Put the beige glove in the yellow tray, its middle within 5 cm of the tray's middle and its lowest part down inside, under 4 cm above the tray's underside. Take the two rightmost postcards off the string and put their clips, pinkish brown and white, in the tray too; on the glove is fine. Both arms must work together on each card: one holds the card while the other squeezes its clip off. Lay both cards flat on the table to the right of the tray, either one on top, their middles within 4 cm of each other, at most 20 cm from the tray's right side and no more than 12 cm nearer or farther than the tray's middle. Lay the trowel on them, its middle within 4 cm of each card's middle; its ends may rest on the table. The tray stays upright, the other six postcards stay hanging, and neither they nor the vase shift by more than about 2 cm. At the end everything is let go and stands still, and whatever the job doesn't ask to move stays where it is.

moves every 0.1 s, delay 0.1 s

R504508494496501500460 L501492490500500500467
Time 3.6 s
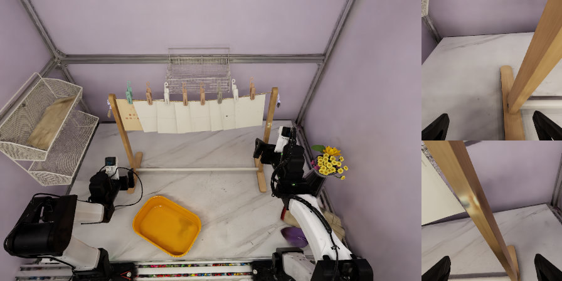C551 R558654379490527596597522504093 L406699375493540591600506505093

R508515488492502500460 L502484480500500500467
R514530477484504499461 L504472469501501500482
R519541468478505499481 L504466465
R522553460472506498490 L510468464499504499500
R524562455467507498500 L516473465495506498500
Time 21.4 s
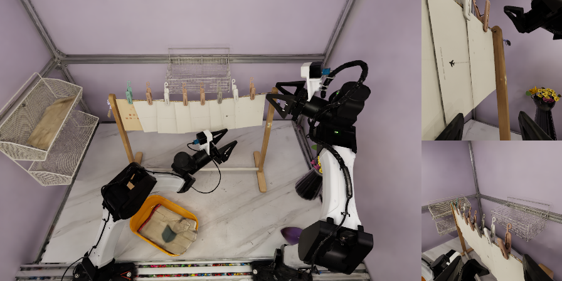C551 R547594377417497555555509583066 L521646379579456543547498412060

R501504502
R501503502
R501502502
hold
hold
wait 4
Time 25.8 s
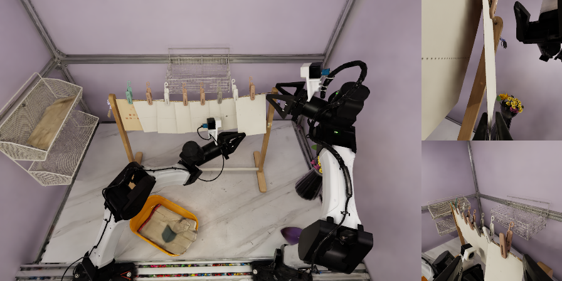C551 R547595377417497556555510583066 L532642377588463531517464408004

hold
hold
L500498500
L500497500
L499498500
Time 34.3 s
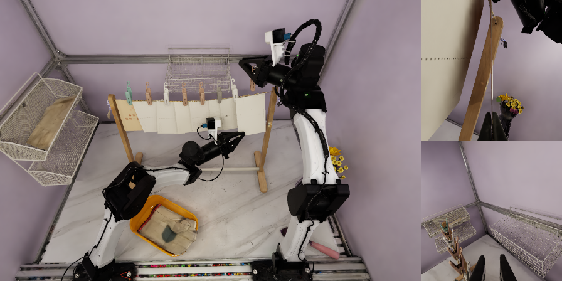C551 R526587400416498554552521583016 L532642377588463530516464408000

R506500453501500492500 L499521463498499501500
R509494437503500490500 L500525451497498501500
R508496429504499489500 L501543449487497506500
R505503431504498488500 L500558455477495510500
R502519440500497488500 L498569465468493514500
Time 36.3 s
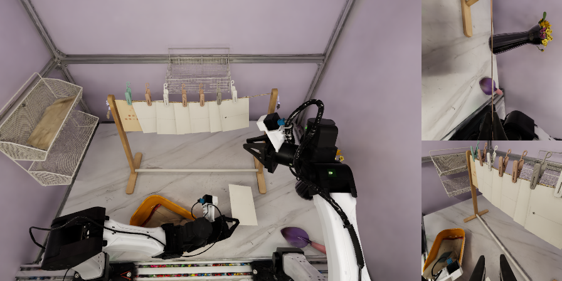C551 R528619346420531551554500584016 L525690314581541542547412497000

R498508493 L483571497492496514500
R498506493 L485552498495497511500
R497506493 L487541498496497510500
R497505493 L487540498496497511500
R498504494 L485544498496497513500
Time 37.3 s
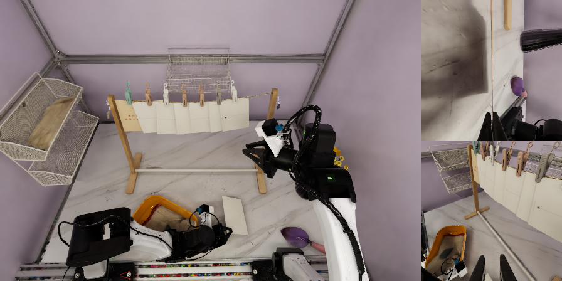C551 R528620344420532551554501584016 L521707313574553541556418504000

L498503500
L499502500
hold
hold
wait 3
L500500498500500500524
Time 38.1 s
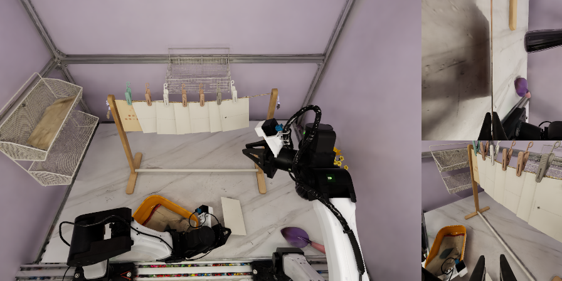C551 R528620344420532551554501584016 L520707313573554541557418505000

L500500497500500500524
L500504495496499503515
L499508495493498507500
L498512495488496511500
L500511494485495513500
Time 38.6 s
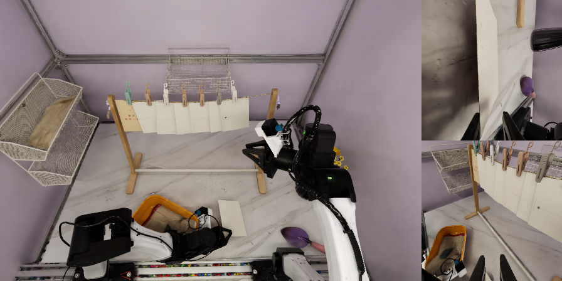C551 R528620344420532551554501584016 L519711312569560540562422510024

L500510493486495512500
L497512492487496511500
L495511493490498509500
L497508495493499506500
L496490494498502501500
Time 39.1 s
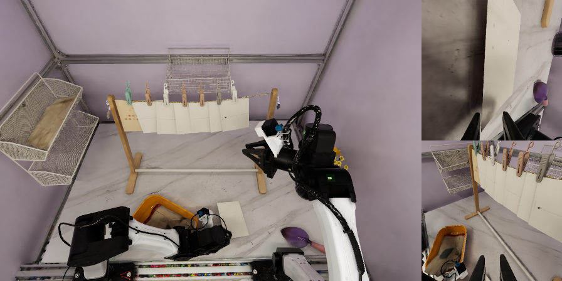C551 R527620344420532551554501584016 L518714310559573535570432522024

L496473494502503498500
L491450492507506495500
L487432492511508492500
L481424502518509492536
L477427513522509494536
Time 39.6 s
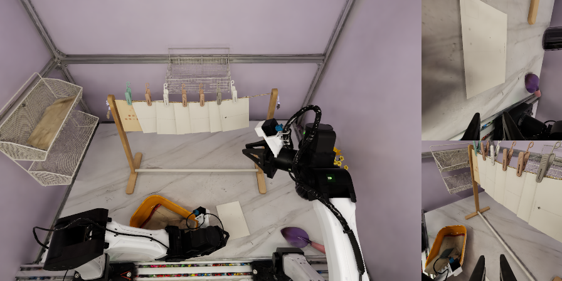C551 R527620344420532551554501584016 L515698308566566536566426513041

L473437528527509497519
L471444538531509499500
L469448547534509499500
L472445547536511498500
R493510498499499498500 L475439543536513497500
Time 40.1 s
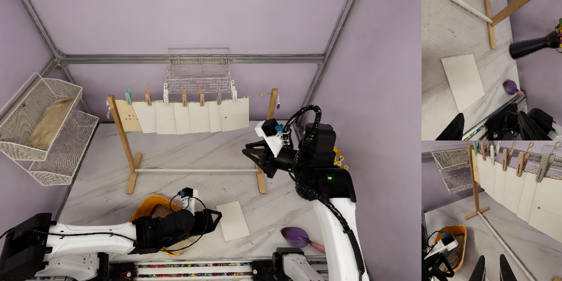C551 R527620344420532551554501584016 L503678322571550550564425483060

R486519496497499496500 L476434540536514497500
R475534494496500492500 L471435534535513499500
R471541495496503489500 L466438530534512502500
R468547496497505487500 L459443524531509507500
R469548501498508486500 L455448520529507511500
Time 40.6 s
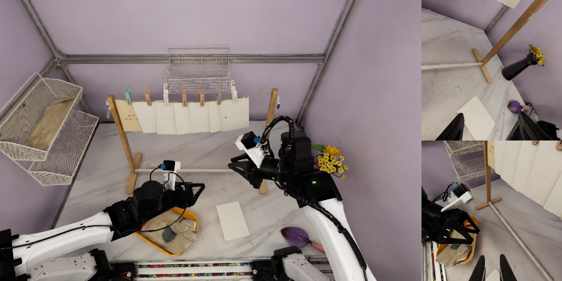C551 R514636337419544537544505590016 L488659340574530561564438453060

R469549505498509485500 L451452516526505514500
R469548508499510486500 L448451514524503516500
R467549511499511486500 L446453512523502517500
R466550510499510487500 L445455511522501518500
R462546510499510488500 L446459510521501519500
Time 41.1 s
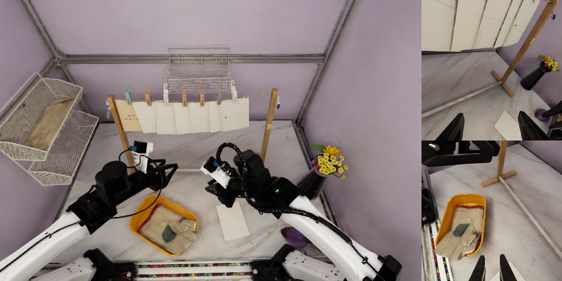C551 R496662331431567529542504591016 L462642352563526573577468445060

R460543510500509490500 L447460509521502519500
R453537510501509492500 L456462506519503517500
R448534509502508494500 L463464503518504515500
R442523509503508497500 L479469498515506511500
R437509512504508501500 L487474496512506509500
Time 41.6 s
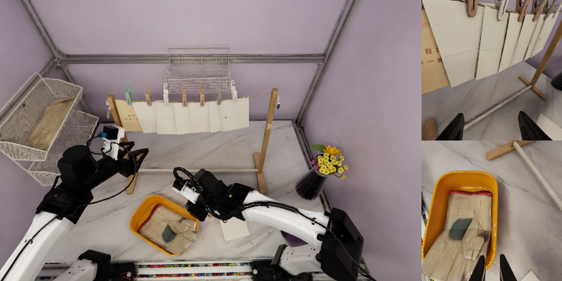C551 R476685326445580523542503591016 L443633358554525580584492446060

R435496515506508505500 L497480494509507506500
R437492515506508507500 L501482494507506503500
R442502514506508506500 L502483493507505501500
R444512512505507505500 L502482494506504501500
R456525513505506504500 L501482494506503500500
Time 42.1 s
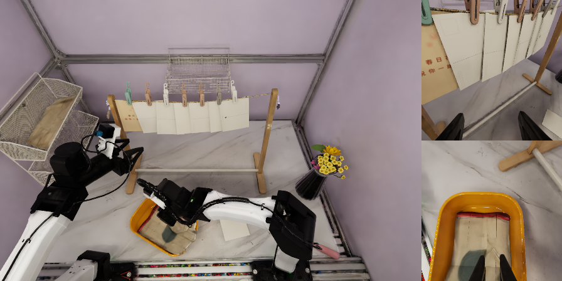C551 R455690326444579525544502590016 L442633358556525579582495443060

R466532513505506505500 L501482495506502500500
R478535515505506505500 L500483495506502500500
R483535515505506506500 L500487496505501500500
R488533513504505505500 L500490497503501500500
R490528512504504504500 L500495499
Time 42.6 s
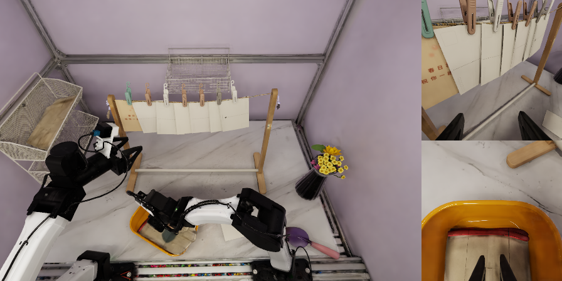C551 R448707327445579527545502589016 L442629356558522579581498441060

R491512511504504505500 L500498500
R492501511505504505500
R494496510504504504500
R496496509504503503500 L500502501
R498498508503503502500
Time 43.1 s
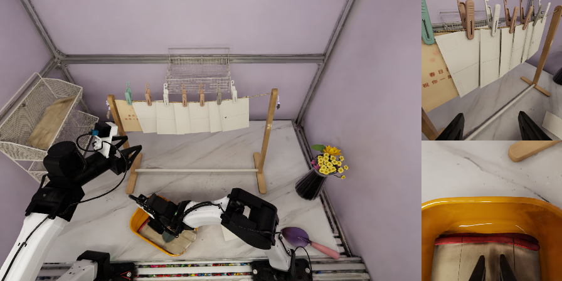C551 R446711328443577528546502589016 L443628356558521579581499441060

R498499508503503501500 L500502501
R499500507503503501500
R500501505502503500500
R500501503
R501501501
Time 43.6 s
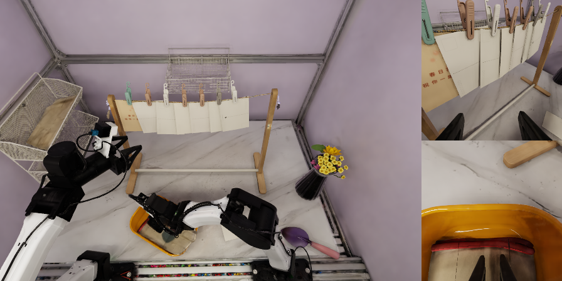C551 R446710330443576532548500587016 L443628356558521579581499441060

hold
hold
hold
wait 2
R500499499500499500522
R500498500500499500522
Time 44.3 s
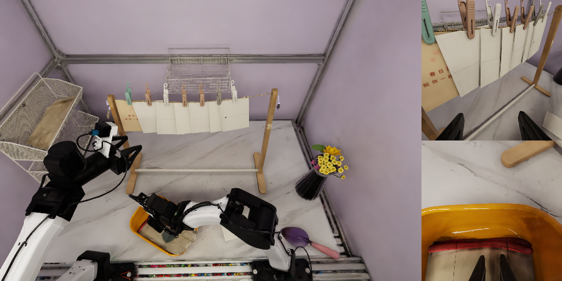C551 R446710330443576532549500587025 L442628356558521579581499441060

R500496500500499500513
R501493499
R503480498500499500507
R506467496500499500506
R512445495
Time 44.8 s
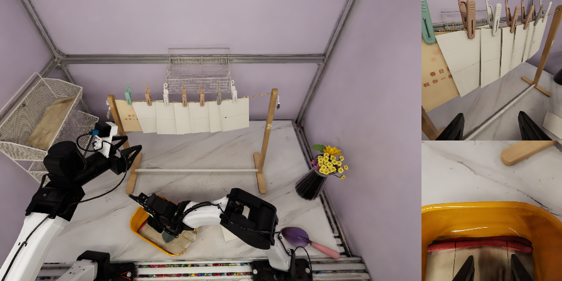C551 R447711329445578531549499587043 L442628356558521579581499441060

R515423495501499504500
R527415500503500507523
R538419504504500509523
R554437509504501508513 L510504502503502497500
R565456513504501507500 L521507505505504495500
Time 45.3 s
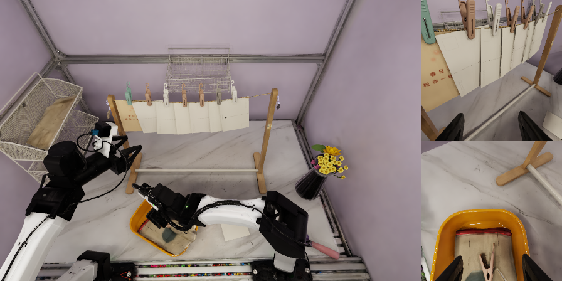C551 R460681330438569536551500586066 L443630357558521579581498441060

R568465514504500507500 L535512508508507491500
R565463512504498508500 L544509511512509487500
R561458511505497510500 L546505513515509485500
R559456509506496511500 L545498513518508483500
R559460507506496510500 L543489512520507482500
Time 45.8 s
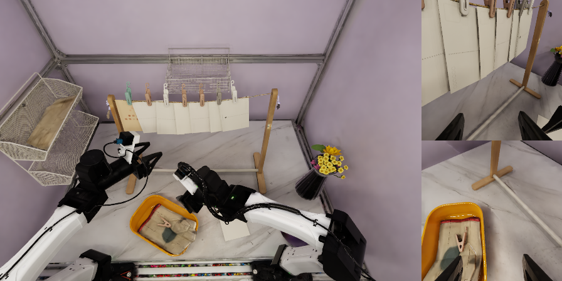C551 R484668338433560544556501583066 L460642360570512571572494430060

R559463505505495510500 L542485511521507481500
R558464504505494510500 L541484510521507480500
R556464502505493510500 L540484508521508480500
R551461502505492510500 L542486506522509479500
R545458502505491511500 L543486504522509478500
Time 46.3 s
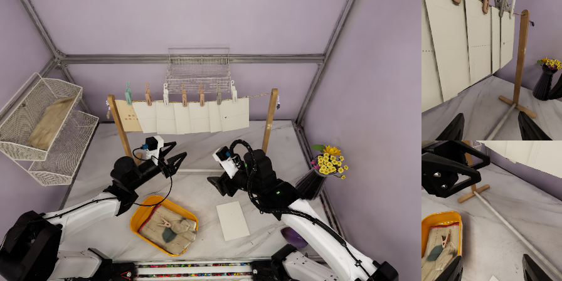C551 R512653347429547553561503579066 L480649366578490562561493421060

R538447505507490513500 L547483507522509478500
R533438507509489514500 L549475510522508478500
R526435510510489515500 L545469514519505482500
R522435513509490515500 L541473515514503486500
R516434515509491516500 L531479514509501491500
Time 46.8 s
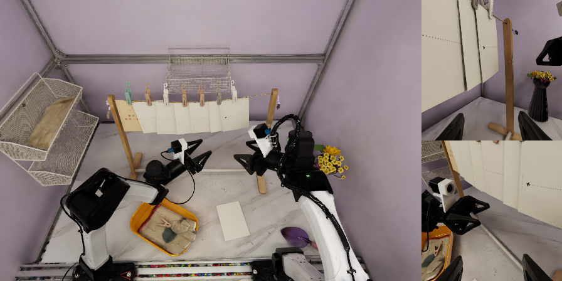C551 R531632359423530557561507579066 L503649373580464548551498414060

R513429519510492516500 L525488514504500495500
R510425522511494516500 L514498509
R511423524512496516500 L507501506
R510427522511497515500 L504505504
R510432520510497514500 L504505504
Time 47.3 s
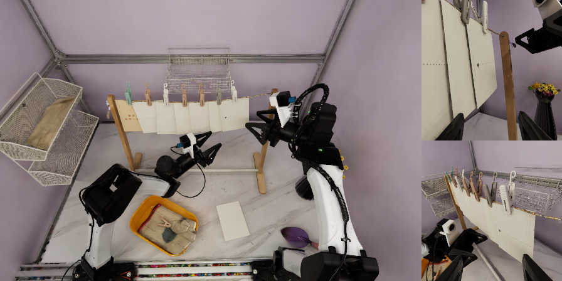C551 R536609373419509558558510580066 L507646376578459547551499414060

R508444513508498510500 L504506503
R506456506507498508500 L504506503
R504470498505498504500 L504506503
R502479494504498502500 L503504502
R502485493504499501500 L502502501
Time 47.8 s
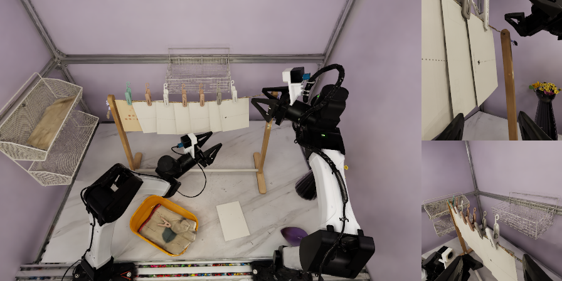C551 R538598378418499557557512581066 L508648376578460548551499414060

R502489493503499500500
R502490494503499500500
R502492494
R501492494
R500493495
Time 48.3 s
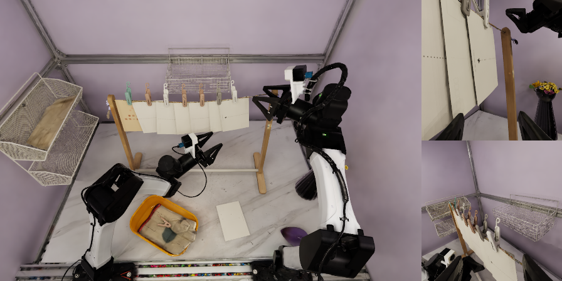C551 R538597377418498557556511582066 L508648377579460548551498414060

R500494495
R500495496
R500496497
R499497497
R499498497
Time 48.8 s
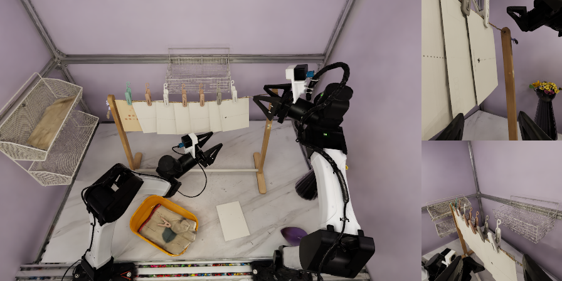C551 R538596377417498556556510582066 L508648377579460548551498414060

R500499498
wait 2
R500502502
R500502502
R500502501
R500502501
R500502501
R500502501
R500502501
R500502501
R500502501
R500502501 L508497507
R500502501 L517494513
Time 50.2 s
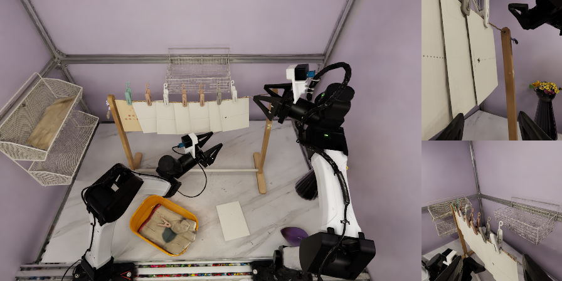C551 R538595376417497556556509583066 L509647377578459547551499414060

R500502501 L525494515500501500500
R500502501 L528498514
R500502501 L528503510497500502500
R500502501 L526505509497499503500
R500502501 L519506507497499503500
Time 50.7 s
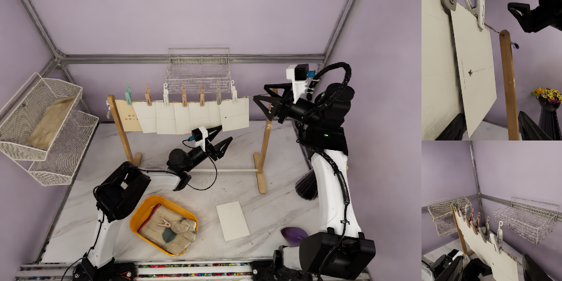C551 R538595376417497556556509583066 L520643381579458545549499413060

R500502501 L510506506498498503500
L503507505499498502500
L499505501495503501495
R500502501 L498503497490508500495
L496501494486512499494
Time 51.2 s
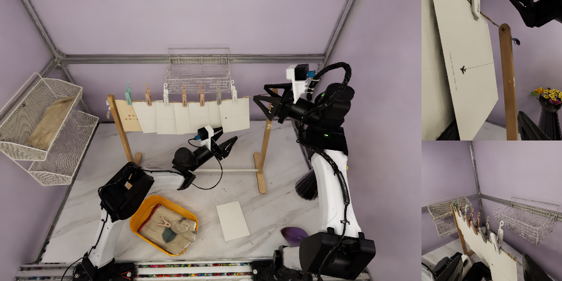C551 R538595376417497556556509583066 L522645382579459546548496413055

L495499490484515499494
L493494488484517498494
L490487487485516497494
L490485489489513497494
L490485488489513497494
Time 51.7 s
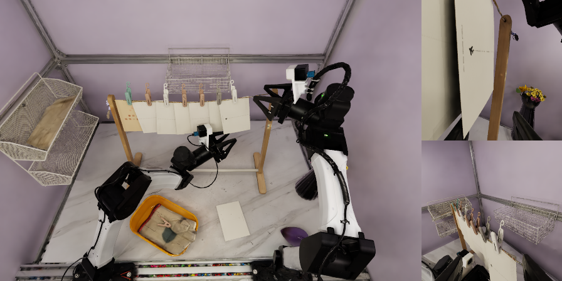C551 R538595376417497556556509582066 L522647379585466540533477409045

L490486487488514497494
L490486488490512498494
L491486489494509498494
L492487492497505499494
L493487493499503499494
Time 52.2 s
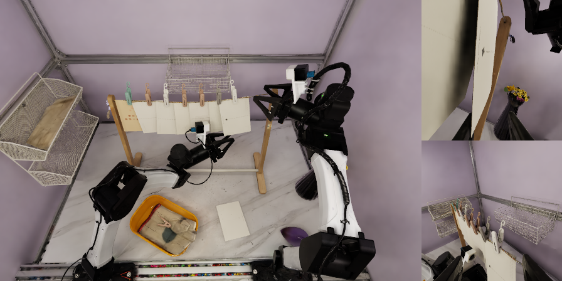C551 R538595376417497556556509582066 L521647378588468534523466409034

L493487493501502499494
L493487493501502499494
L493487495502502499494
L494489497502501499494
L496494499501500499494
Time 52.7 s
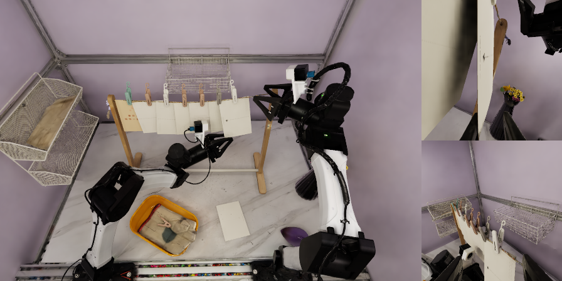C551 R538595376417497556556510582066 L520643376589468532521466408022

L499499500500500500494
L501501500500500500494
L501501500500500500494
L501501500500500500494
L501501500500500500495
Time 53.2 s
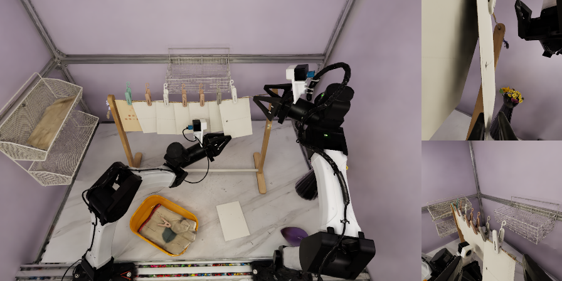C551 R538595376417497556556510582066 L520643376589467532521466408011

L501501500500500500495
L500501500500499500495
L501501500500500500495
hold
hold
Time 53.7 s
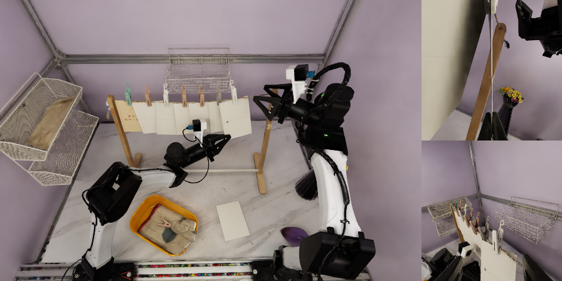C551 R538595376417498556556510582066 L520643376589468532520465408000

hold
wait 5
R489493508499497501500
R478487515498493502500
R473483518498492502500
R469485519497491502500
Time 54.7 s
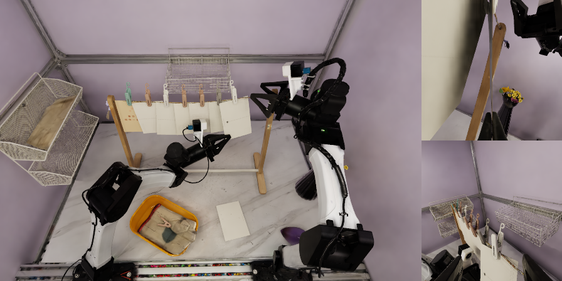C551 R534595381414498551551512585066 L520643376589468532520465408000

R468488519497491501500
R470490518497492501500
R468494520495491500500
R467496521494491500500
R469495519495491500500
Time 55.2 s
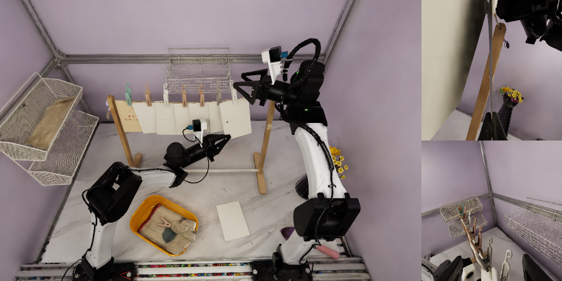C551 R521593390408500540539518590066 L520643376589468532520466408000

R475507513495492497500
R482517507494493494500
R489524501495494491500
R492527497496495489500
R494521495498496491500
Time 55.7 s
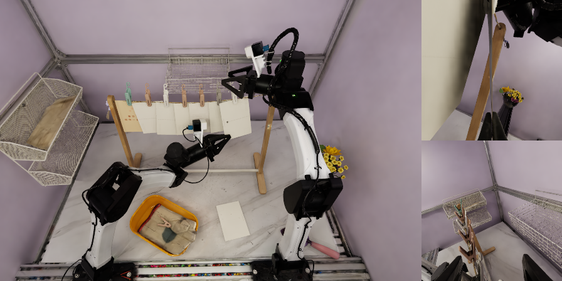C551 R515599396406509533534523591066 L520643376589468532520466408000

R495512494499497495500
R496505494501497497460
R496499495502498499460
R497497496502498499465
R499498499502500499485
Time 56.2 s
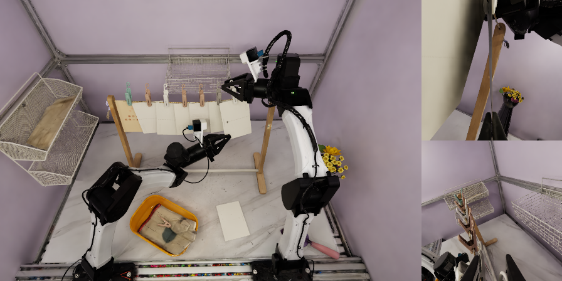C551 R513602394405514529532523592020 L520643376589468532520466408000

R500499501502501499491
R500500501501500500495
R500499501501500500495
R500499501500500500495
R501498503500508500505
R502497506500516499500
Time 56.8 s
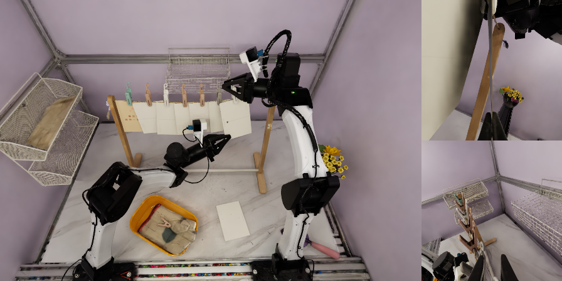C551 R513602394406514530532522592018 L520643376589467532520466408000

R503495507500522499500
R504493509499525499500
R504485508500519502500
R505477506503513505500
R506463502507507509500
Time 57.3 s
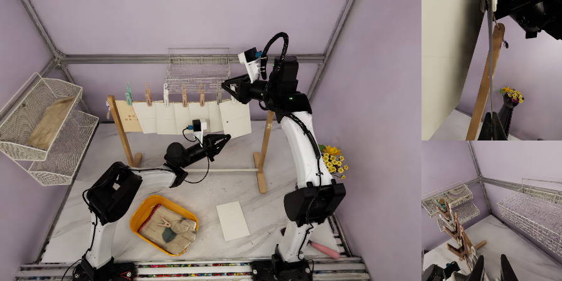C551 R514602397415516550552524582018 L519643376589467533521466408000

R508450498511505513500
R507455495511503511500
R505465492509502508500
R504474490507501505500
R504479490505501504500
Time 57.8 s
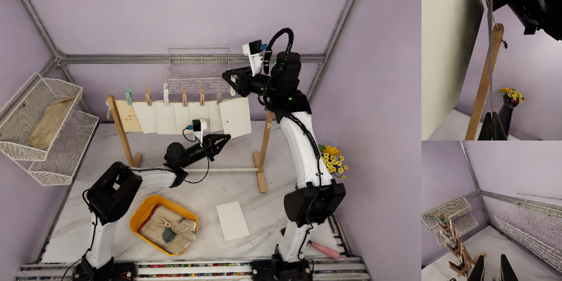C551 R514595399415506552552524582018 L520643376589467532520466408000

R504480489505501503500
R504481489505501502500
R504483490505501502500
R503488493504500501500
R502496498
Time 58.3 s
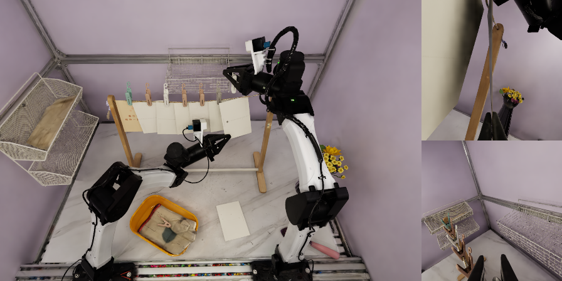C551 R515589395415501553552520583018 L520643376589467532520466408000

R500503503
R499506504
R499506504
R499506504
R499506504
R499506504
R499505504
R499505503
R500502501
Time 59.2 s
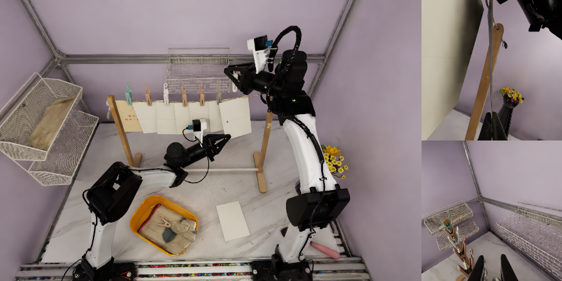C551 R515590397415502553552521582018 L520643376589467532520466408000

hold
R500498499
R500498499
R500497499
R500498499
hold
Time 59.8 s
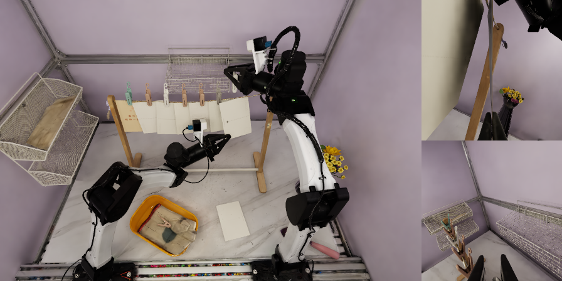C551 R515590396415502553552522582018 L520643376589467532520466408000

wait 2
R502500485501500498500 L500506490
R505500471501500496500 L500512480
R507500453503500493500 L499519463499499500500
R510494437505500491500 L499516449500499499500
R511496432507500490500 L498511442494497499500
